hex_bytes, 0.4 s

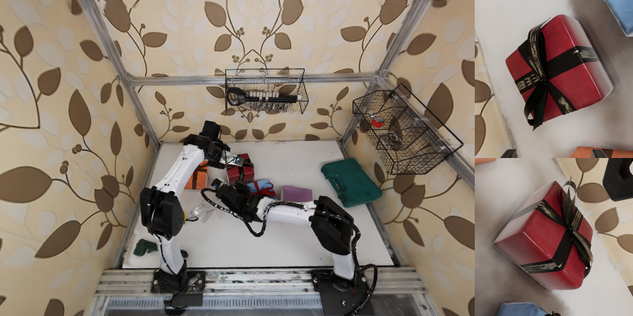R -20 739 457, -8 47 88, 53 -73 44, 0. L -64 674 543, 37 85 37, -28 49 -83, 48. Camera 885, -2 77 63, 100 2 0

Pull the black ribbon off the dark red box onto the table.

8417DE8987EC81A774FFF8127DF84783E7F585B80B
